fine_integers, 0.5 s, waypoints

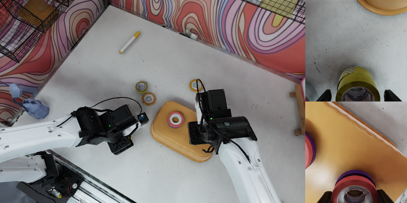R 341 -73 94, 18 12 -98, 55 -83 0, 52. L 218 152 38, 18 -13 -98, -56 -83 1, 60. Camera 142 -12 742, 32 18 -93, 47 -88 -1
34117,-7311,9415,-29340,-8890,-3116,5152,21752,15212,3755,29221,-8903,3184,5982

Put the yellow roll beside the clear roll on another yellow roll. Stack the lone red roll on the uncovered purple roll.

34215,-7125,8986,-29179,-8973,-3307,6648,21058,15791,6551,29315,-9190,2609,6082
